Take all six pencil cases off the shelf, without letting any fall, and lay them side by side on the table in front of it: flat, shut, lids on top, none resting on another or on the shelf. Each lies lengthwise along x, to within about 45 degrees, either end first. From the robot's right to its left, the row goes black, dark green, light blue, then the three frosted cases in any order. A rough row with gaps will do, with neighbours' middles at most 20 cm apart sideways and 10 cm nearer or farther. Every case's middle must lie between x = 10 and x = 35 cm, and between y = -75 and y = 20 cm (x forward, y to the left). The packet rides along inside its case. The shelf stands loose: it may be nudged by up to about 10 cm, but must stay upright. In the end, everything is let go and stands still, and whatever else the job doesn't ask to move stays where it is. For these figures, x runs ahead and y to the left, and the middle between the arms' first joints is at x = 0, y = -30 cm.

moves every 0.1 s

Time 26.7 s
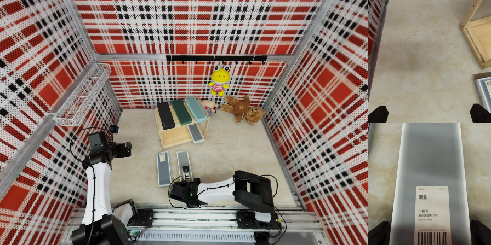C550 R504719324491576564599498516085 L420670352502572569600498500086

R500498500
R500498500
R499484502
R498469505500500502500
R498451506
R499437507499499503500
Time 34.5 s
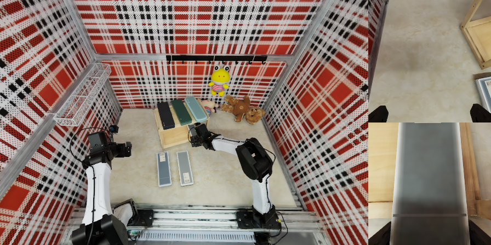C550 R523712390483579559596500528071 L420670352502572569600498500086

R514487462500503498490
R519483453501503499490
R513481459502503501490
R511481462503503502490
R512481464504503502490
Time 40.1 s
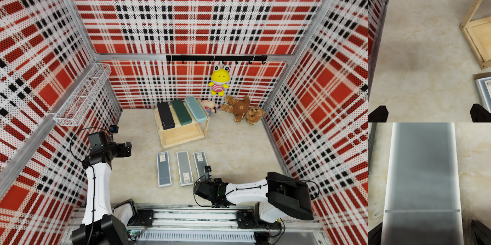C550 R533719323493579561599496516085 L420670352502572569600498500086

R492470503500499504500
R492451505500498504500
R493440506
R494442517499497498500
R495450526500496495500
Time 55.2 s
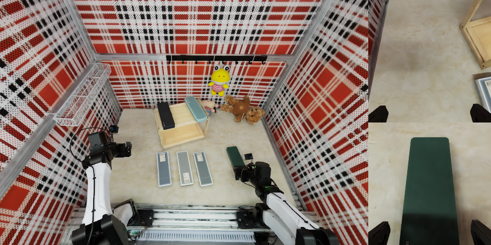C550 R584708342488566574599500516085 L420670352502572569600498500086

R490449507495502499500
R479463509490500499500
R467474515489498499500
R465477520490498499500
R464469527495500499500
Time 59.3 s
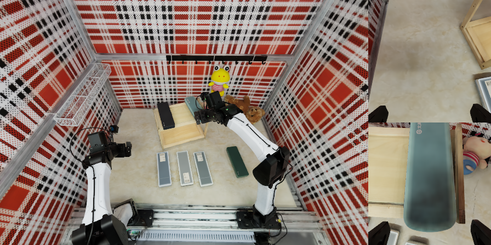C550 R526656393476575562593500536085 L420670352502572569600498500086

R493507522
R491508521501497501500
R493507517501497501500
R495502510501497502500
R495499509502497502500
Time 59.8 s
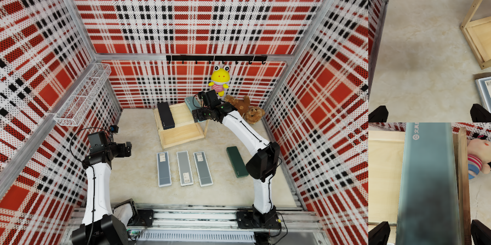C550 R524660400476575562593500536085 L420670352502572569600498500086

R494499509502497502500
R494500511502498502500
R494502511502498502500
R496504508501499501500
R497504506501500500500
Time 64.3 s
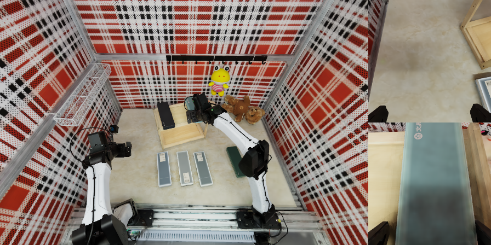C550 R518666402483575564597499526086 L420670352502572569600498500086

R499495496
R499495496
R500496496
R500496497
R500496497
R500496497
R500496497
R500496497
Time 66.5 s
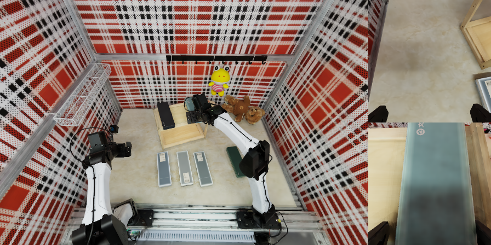C550 R518666401483576563596499527086 L420670352502572569600498500086

R500497502501500501460
R500497502501500501460
R500497502501500501460
R500497502501500501460
R500497502501500500460
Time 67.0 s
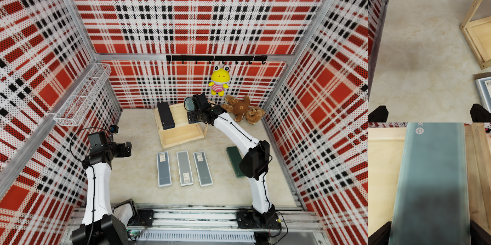C550 R517666401482576563596500527074 L420670352502572569600498500086

R500497502
R500498502
R503487495
R506474488501501500490
R511471475
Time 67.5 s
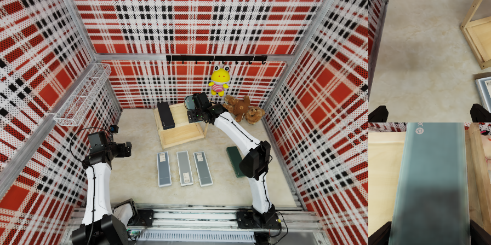C550 R518662400482575563596500527074 L420670352502572569600498500086

R515473463500502499490
R515481461
R515491461499502498490
R516502461499503499490
R517508462499504499490
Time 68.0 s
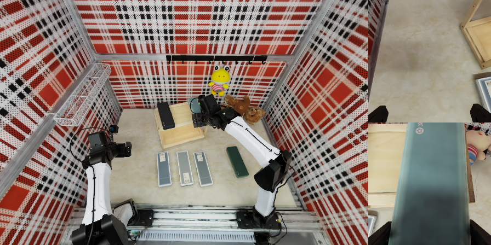C550 R524654383482576563596500528074 L420670352502572569600498500086

R515504463501504500490
R514498465504504501490
R515498464504504501490
R511500476503504501490
R512501477502505500490
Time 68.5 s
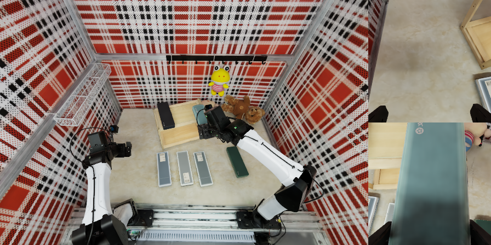C550 R529653367482575564596500528074 L420670352502572569600498500086

R514505474501505499490
R517510465499504498490
R515508470499504498490
R518508470499505498490
R520514468499505497490
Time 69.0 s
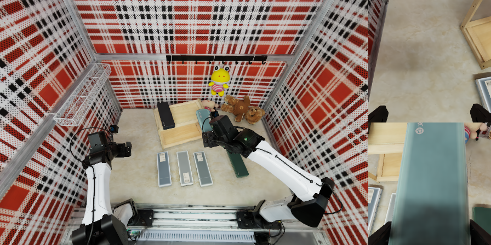C550 R533652355481573565596501526074 L420670352502572569600498500086

R523519462498505496490
R519516471498505496490
R519521476500505497490
R520531479500506498490
R520538478500506498490
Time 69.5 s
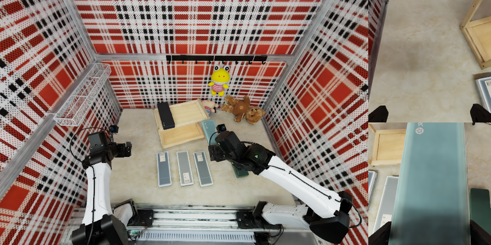C550 R541659341483575564597500525074 L420670352502572569600498500086

R517537485502506499490
R514537492503506500490
R514541495503506500490
R509531499503505500490
R508530499503504501490
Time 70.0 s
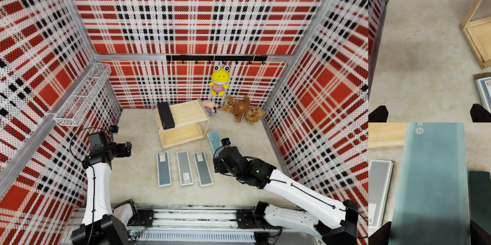C550 R547673335486575564598499522074 L420670352502572569600498500086

R509531499503504501490
R513541495503504500490
R511532497502504500490
R510531498503505500490
R510532499503505501490
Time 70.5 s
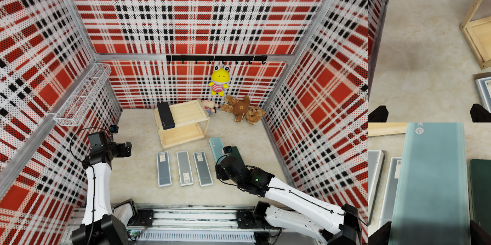C550 R551686332486575565598500520074 L420670352502572569600498500086

R514541496503505500490
R512532497502504499490
R510531498503504500490
R509532500503504501490
R511538498503504500490
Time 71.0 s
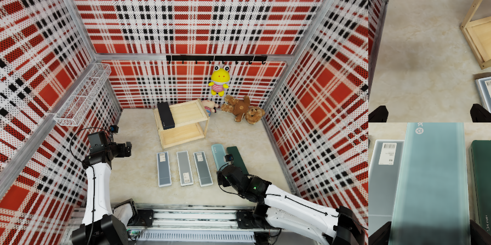C550 R555700329487575565598500519074 L420670352502572569600498500086

R510539498502504498490
R507534500502504499490
R506531502502504499490
R506527501502503499490
R505522502502503499490
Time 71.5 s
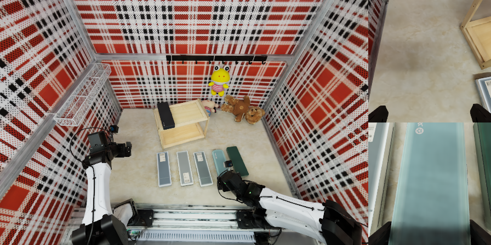C550 R557712327489576564598499518074 L420670352502572569600498500086

R505519502502503499490
R505518502502503499490
R506517501502503498490
R506516501502503498490
R507514501502503498490
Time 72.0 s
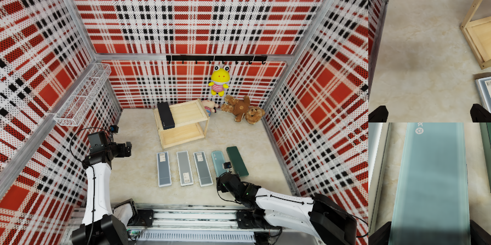C550 R557717328488575565598500518074 L420670352502572569600498500086

R505513501502503499490
R504513502502502500490
R504511501
R506509500
R506507499
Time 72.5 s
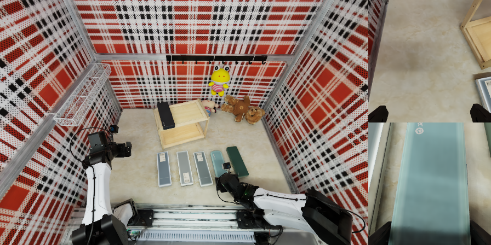C550 R555718329487574566598502518074 L420670352502572569600498500086

R508508499500502497490
R508509497499502496490
R509510497499502496490
R509508497499502496490
R507505499
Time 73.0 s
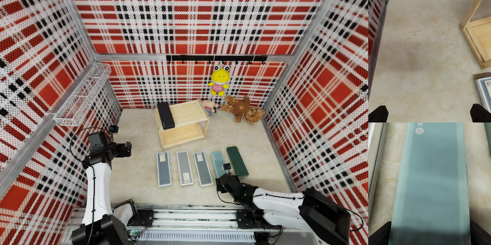C550 R557720328489574566599500517074 L420670352502572569600498500086

R503501500
R502501500
hold
hold
hold
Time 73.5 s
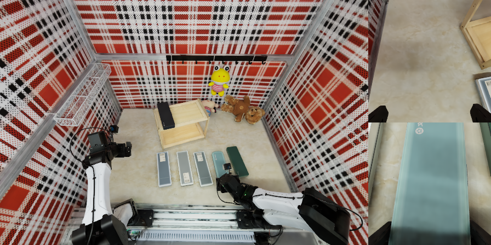C550 R557720329490574567599499515074 L420670352502572569600498500086

hold
R500501499500499500514
R500501499500499500513
R500501499500500500512
hold
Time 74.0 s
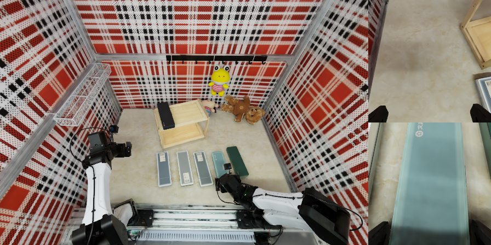C550 R557720329490574567599499515085 L420670352502572569600498500086

hold
hold
R498488500499498500500
R497475502499498501500
R495454503499497501500
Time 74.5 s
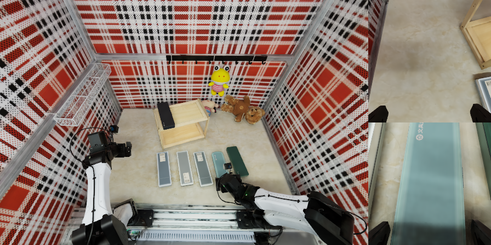C550 R557716329489573567599500516085 L420670352502572569600498500086

R492440505499497501500
R484446508499498498500
R478459511498499494500
R473474513499499494500
R470479514500499496500
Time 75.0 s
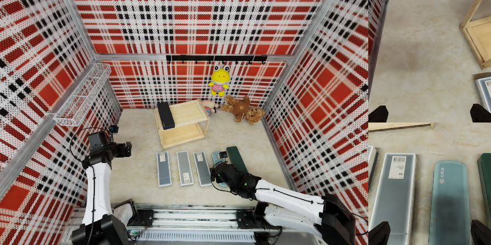C550 R547697335487572568598500519085 L420670352502572569600498500086

R470476516503500499500
R467469519505500502500
R465469521506500502500
R465469520505500502500
R476476515504500502500
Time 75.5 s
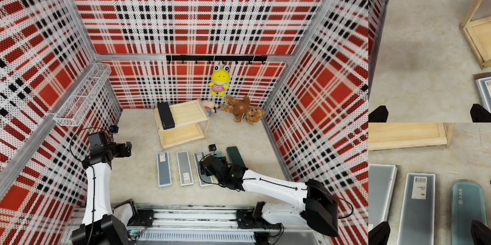C550 R533689342486569571598499520085 L420670352502572569600498500086

R475476515504500502500
R474476515504500502500
R466472519505499501500
R475476514504499501500
R476476514504499501500
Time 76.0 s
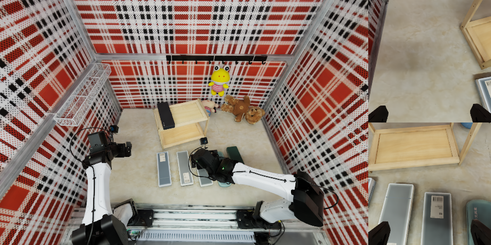C550 R523682348484566574598500521085 L420670352502572569600498500086

R474476515504499500500
R466473518505498500500
R475478513504498499500
R477478513504498499500
R475477514504498499500
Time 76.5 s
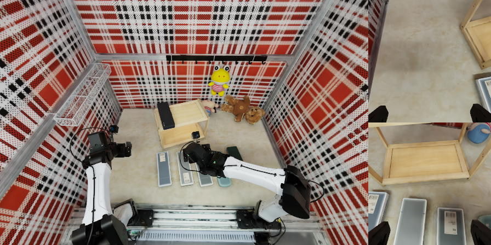C550 R512675353482562576597501522085 L420670352502572569600498500086

R467473518504498499500
R475479513503498499500
R476480513503498498500
R476479514503498498500
R468475518504498499500
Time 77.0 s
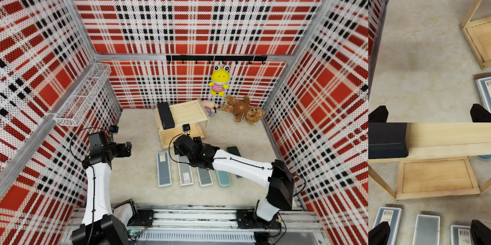C550 R500667360480559578597501524085 L420670352502572569600498500086

R477481512504498499500
R478482513503498498500
R476481516503498497500
R469476523504498498500
R472478525504498498500
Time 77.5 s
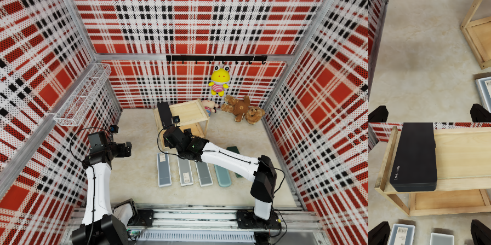C550 R488660367477555581597502526085 L420670352502572569600498500086

R479483524503498497500
R484487523502499497500
R490491517501499497500
R495494517
R497496516499499497500
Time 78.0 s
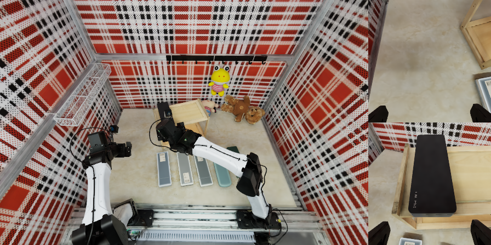C550 R480655373477552582596500527085 L420670352502572569600498500086

R496495516
R496497514
R497499511
R498500508
R498499509
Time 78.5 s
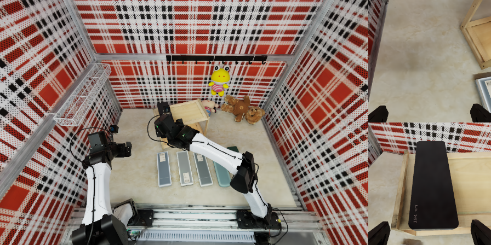C550 R479654377478553582596500527085 L420670352502572569600498500086

R498499510
R498498512
R499500510
R500500507
R500501504
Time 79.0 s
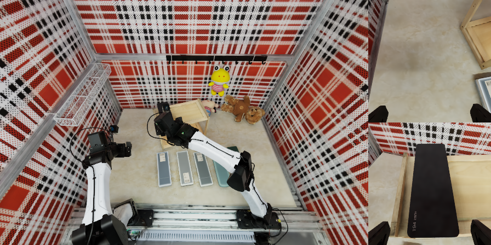C550 R478654379478553582596499526085 L420670352502572569600498500086

R499500503
R499499504
R499499504
R500499503
R501501502
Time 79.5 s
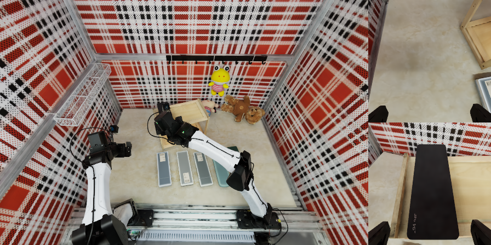C550 R478653380477553581596499528085 L420670352502572569600498500086

hold
hold
hold
R498502509502501501500
R496504518503501503500
R495510520502501502500
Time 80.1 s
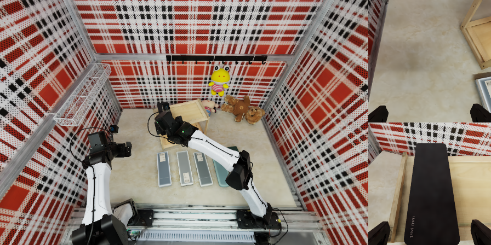C550 R478656382477554581596498528085 L420670352502572569600498500086

R496513517
R496510511501500501500
R495507506
R496505504
R496508505
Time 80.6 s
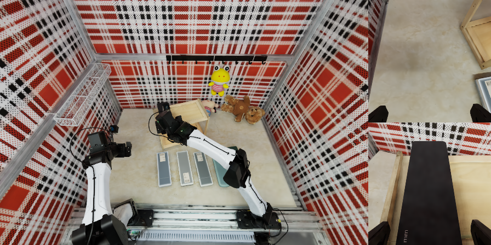C550 R478659386477553581596498528085 L420670352502572569600498500086

R497510505
R497513506
R497514506
R498512505
R498510505
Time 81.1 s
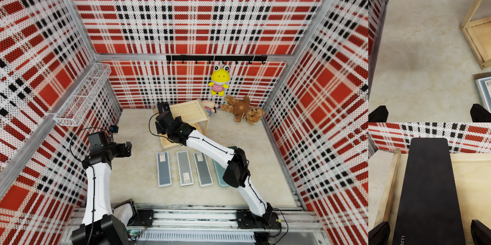C550 R477662387478554581596498528085 L420670352502572569600498500086

R499507505
R498505504
R499505503
R498505502
R498504502
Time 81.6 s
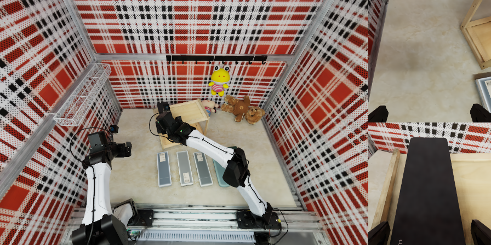C550 R477662388477553582596499528085 L420670352502572569600498500086

R498504501
R499505501
R500504501
R500502500
R501502499
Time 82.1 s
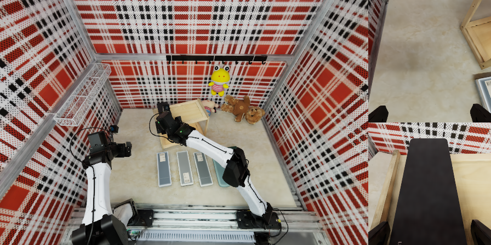C550 R477663389477552582596500527085 L420670352502572569600498500086

R501502499
R501502499
R501502499
R501502499
R501502499
R501502499
R501502499
R501502499
R501502499
R501502499
R501502499
R501502499
R501502499
R501502499
R501502499
R501502499
R500502499499500499460
R500502499499500499460
R499498500500500500460
R499498500500500500460
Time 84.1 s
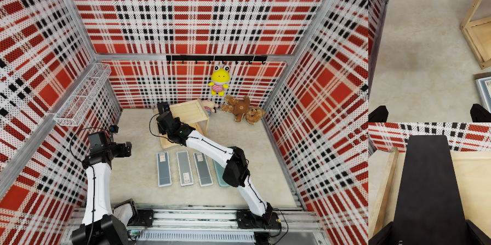C550 R477664389478553582596499527068 L420670352502572569600498500086

R500498500500500500460
R500498500
hold
R503479493501501502490
R506461485503503504490
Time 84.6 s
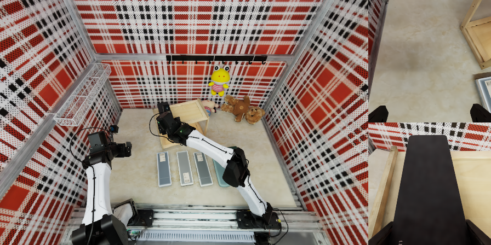C550 R478663388478554581596498527068 L420670352502572569600498500086

R514457476503503504490
R521455468504503505490
R522455467504503506490
R527456467506503508490
R530460471507504510490
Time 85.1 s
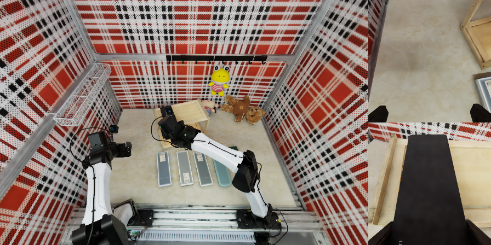C550 R485661376482559579596493527069 L420670352502572569600498500086

R534464470507504510490
R523458481509504513490
R521458480510504513490
R522461478510504513490
R529464472509504512490
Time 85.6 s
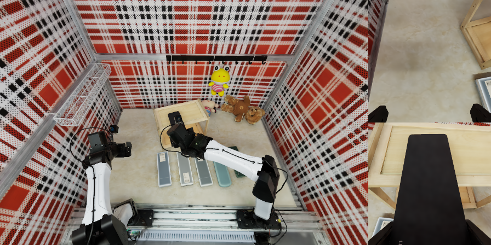C550 R497661365484559579596491526069 L420670352502572569600498500086

R522461479509504513490
R523460480509505514490
R525465479509505513490
R531472473507504511490
R525471478507504511490
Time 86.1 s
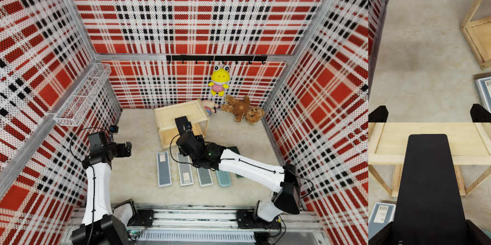C550 R507659354483558580596493526069 L420670352502572569600498500086

R526470479507504511490
R530474477507505509490
R535480472506505508490
R529479478506505508490
R532482482506505509490
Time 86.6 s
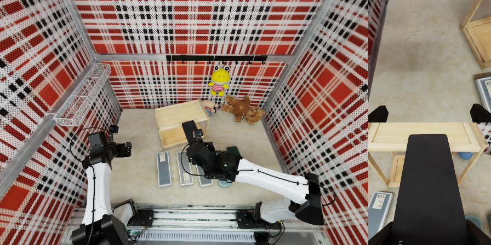C550 R517657344483557581597494525068 L420670352502572569600498500086

R536487485506505509490
R542492483506505508490
R531487488506504508490
R530490494506503509490
R532498499505503509490
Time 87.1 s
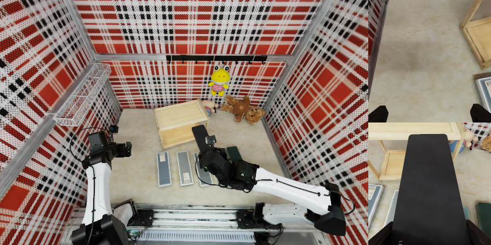C550 R530660338484556581597494523068 L420670352502572569600498500086

R537504501505502509490
R536502504506501510490
R532500505506500511490
R530501505507499510490
R519496505507499510490
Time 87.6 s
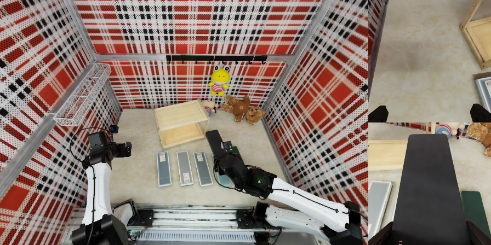C550 R548669337487557581598494519068 L420670352502572569600498500086

R518497505507498509490
R520498506507498509490
R528503506507499508490
R519496505508498508490
R516496505508497508490
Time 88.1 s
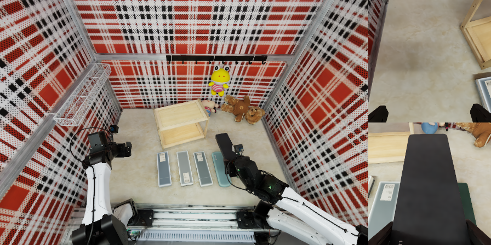C550 R560676337489558581598496517068 L420670352502572569600498500086

R518498507509496507490
R527503507509497507490
R517497506509496506490
R513495507510494506490
R514495508511493505490
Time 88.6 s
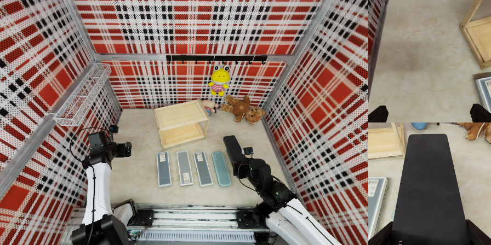C550 R573682338489558581599499514068 L420670352502572569600498500086

R523503508510494504490
R514497507510494503490
R510494508512491503490
R512494510513490502490
R523502511511493501490
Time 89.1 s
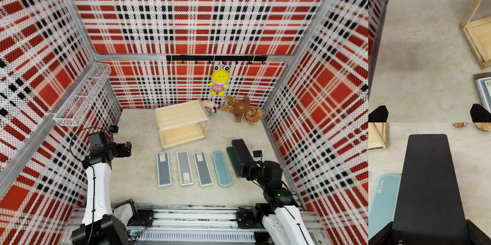C550 R587691337492560579600502509068 L420670352502572569600498500086

R515497510512492500490
R512495512513489500490
R516496513514489499490
R526500513513491498490
R517495512514490496490
